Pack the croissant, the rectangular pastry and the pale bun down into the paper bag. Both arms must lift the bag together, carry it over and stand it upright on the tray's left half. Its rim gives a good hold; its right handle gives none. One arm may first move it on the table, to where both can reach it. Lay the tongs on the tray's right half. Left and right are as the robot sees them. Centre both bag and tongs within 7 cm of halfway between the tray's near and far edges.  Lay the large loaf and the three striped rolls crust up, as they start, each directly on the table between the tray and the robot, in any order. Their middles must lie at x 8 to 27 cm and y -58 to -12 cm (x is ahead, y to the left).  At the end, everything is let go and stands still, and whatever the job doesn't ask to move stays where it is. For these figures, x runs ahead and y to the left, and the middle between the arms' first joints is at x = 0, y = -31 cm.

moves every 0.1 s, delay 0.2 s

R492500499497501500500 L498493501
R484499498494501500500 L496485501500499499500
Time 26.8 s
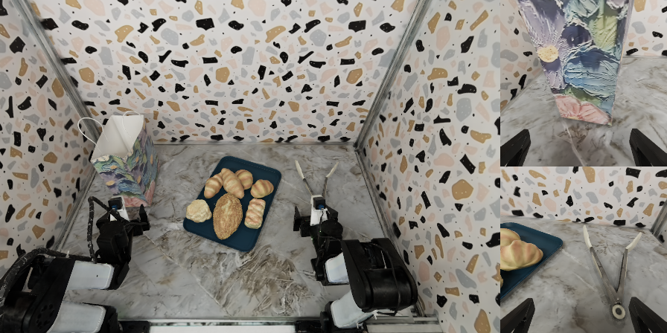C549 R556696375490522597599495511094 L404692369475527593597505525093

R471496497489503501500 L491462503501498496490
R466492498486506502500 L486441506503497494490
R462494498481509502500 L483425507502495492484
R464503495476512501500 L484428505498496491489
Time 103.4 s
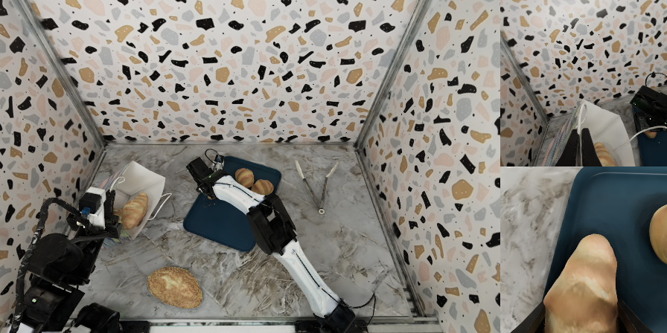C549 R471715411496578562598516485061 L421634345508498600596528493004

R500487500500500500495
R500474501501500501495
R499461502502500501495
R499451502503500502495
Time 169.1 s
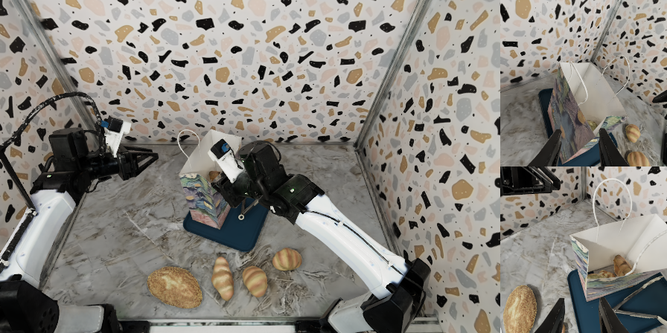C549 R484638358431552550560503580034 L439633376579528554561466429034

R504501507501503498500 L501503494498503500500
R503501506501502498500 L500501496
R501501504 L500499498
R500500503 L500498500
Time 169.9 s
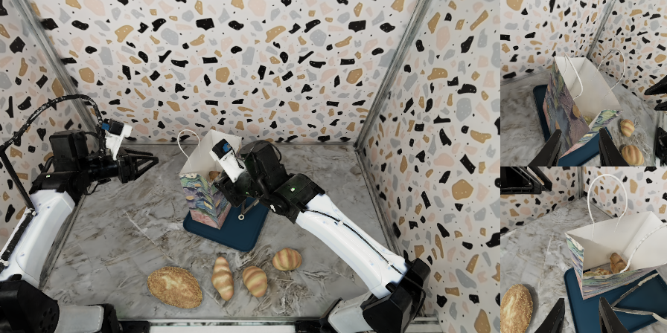C549 R485639359433554551561502579034 L439634374581529551559464427034

R499496500
R500496500
R500498500
hold
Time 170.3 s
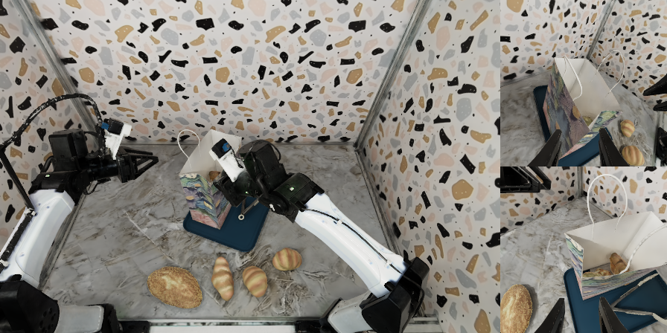C549 R485639359433554551561502579034 L439633374581529551559464427034

hold
hold
hold
hold
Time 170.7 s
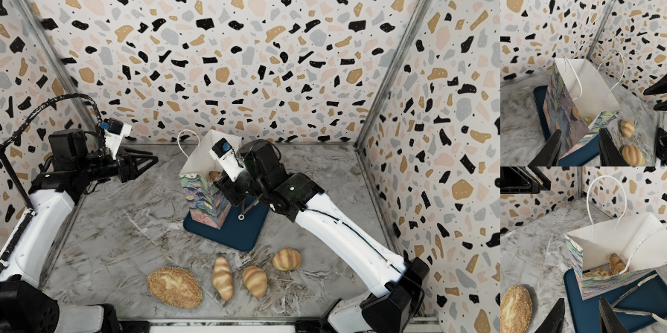C549 R485639359433553551561502579034 L439633374581529551559464427034

hold
hold
hold
hold
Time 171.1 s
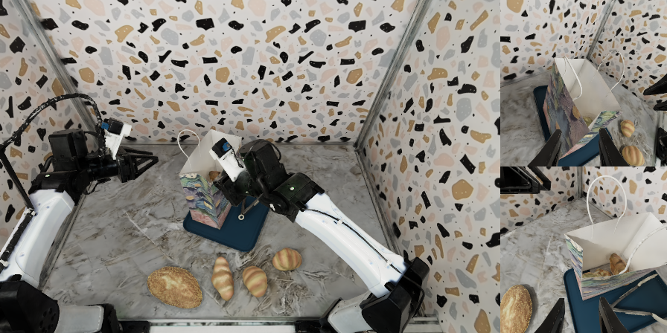C549 R485639359433553551561502579034 L439633374581529551559464427034

hold
hold
hold
hold
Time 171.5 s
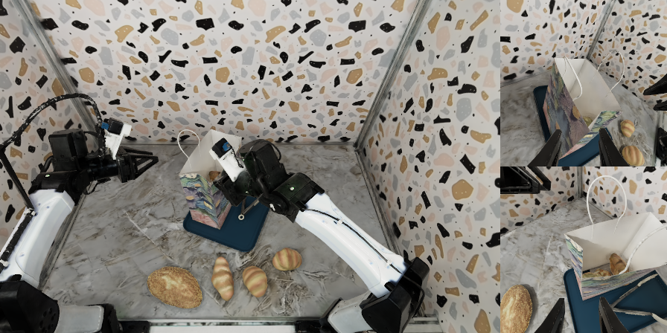C549 R485639359433553551561502579034 L439633374581529551559464427034

done
